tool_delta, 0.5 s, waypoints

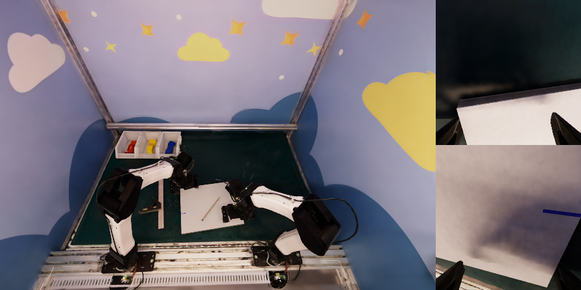R 99 863 314, -21 98 -7, 96 22 20, 95. L -132 862 463, 23 97 8, 95 -24 18, 95. Camera 891, 2 74 67, 100 -3 0

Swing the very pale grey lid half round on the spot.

R498480498503508525501 L509516496497492524501
